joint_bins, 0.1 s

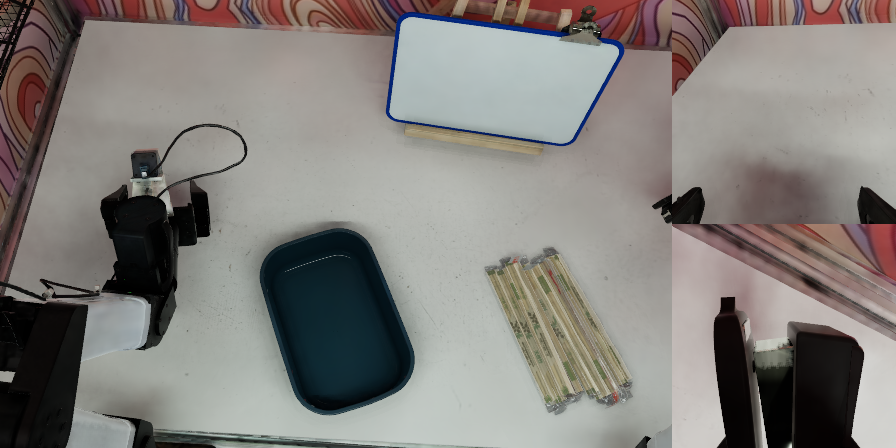R joints -17 119 102 -64 10 45, 411 -460 104, 10 -22 -97, -89 -45 1, 47. L joints -4 89 19 44 -16 0, 370 331 74, 87 24 -42, 21 -97 -11, 91. Camera -14 58 838, 42 2 -91, 7 -100 1

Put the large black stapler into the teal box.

133 120 117 131 128 126 105 128 128 128 128 128 128 255
